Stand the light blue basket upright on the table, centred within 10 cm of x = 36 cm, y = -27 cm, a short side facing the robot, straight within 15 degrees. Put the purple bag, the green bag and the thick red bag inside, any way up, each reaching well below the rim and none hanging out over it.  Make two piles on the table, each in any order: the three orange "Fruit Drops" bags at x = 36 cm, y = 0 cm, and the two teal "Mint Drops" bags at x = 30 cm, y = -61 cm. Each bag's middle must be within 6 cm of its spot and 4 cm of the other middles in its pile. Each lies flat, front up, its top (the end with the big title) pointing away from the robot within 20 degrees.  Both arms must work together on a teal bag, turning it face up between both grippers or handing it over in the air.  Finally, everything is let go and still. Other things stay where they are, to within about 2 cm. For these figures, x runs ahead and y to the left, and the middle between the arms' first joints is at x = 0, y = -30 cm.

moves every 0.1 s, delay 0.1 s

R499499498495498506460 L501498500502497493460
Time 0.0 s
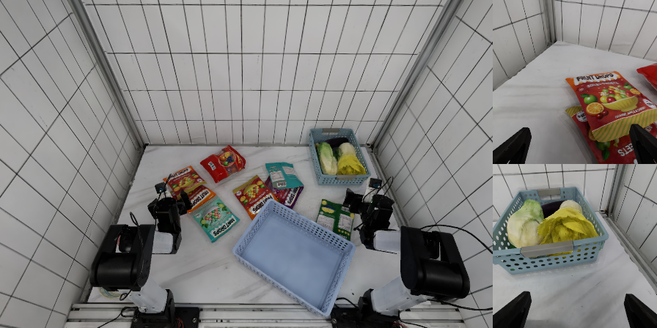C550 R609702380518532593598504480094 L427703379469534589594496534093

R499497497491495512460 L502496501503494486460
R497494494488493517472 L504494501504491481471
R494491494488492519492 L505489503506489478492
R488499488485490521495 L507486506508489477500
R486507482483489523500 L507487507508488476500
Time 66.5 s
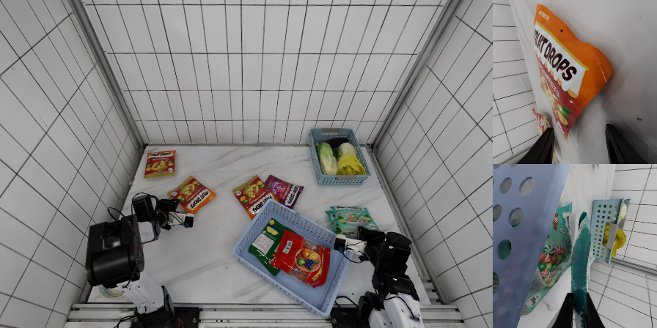C550 R600702343499548588501412548011 L432717376527558577480582446046

hold
hold
R500500500500500500526 L501500504
R500500499500500500526 L503500508
R500509497493500500519 L504500513
R500523493485500501500 L505499517
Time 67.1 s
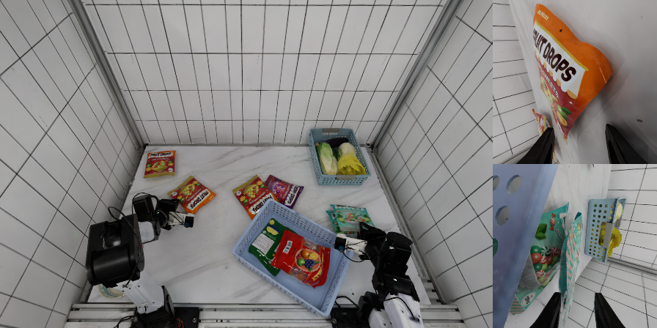C550 R600700343500546589500411546035 L433718377527558577480582446046

R500524483481500501500 L504499519
R499523471478500500500 L504499519
R498521460477500500500 L504498519
R498522457477500500500 L504498517
R498522463479500501500 L502499513
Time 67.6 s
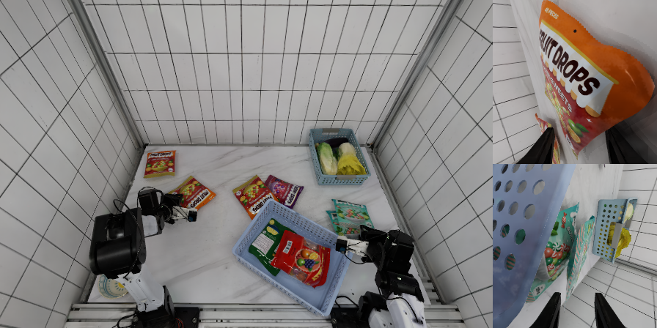C550 R601700338501556583500417556035 L435718383527557577479582446046

R497517470482499501500 L501499510
R496510476485498502500 L501499509
R496502481489498501500 L502498509
R495500483491498502500 L502498508
R493503485492497502500 L502499507
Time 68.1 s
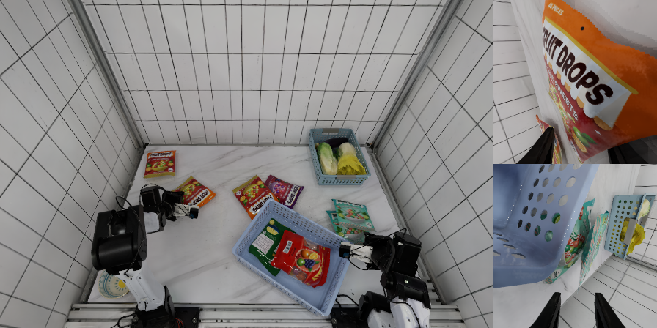C550 R601699332502564577501423564035 L435718385526557577480582446046

R494504485492497502500 L501499507
R494503486492497502500 L502499507
R494502487493497502500 L502498507
R493502488493497502500 L502498507
R493506489493497503500 L502499506
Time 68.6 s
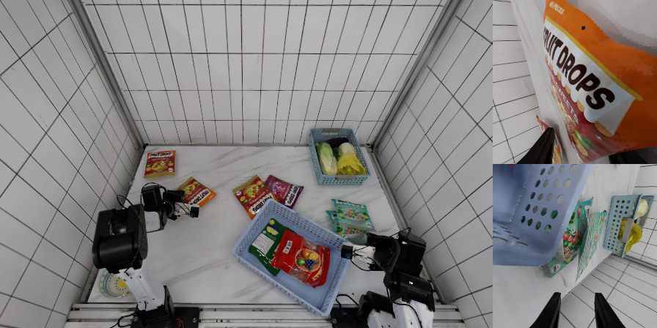C550 R601696331502565576500424565035 L436718386526558577480582446046

R494508490493498503500 L501499505
R494510491494498502500 L501499505
R494509491494498502500 L501499505
R494509492494498502500 L501498504
R495510492494498502500 L501499502
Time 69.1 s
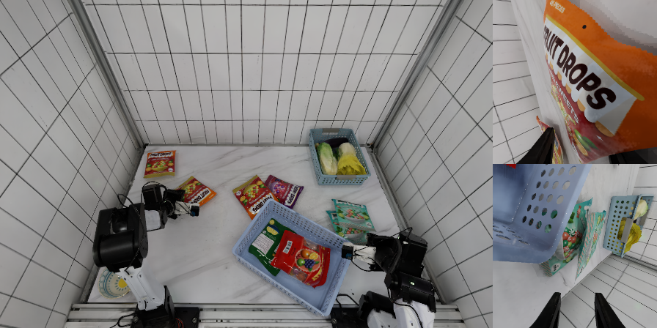C550 R601696330502566576501424566035 L436718387526558577480582446046

R496508493495498502500
R496506495496498502500
R497504497497499501500
R498502499
hold
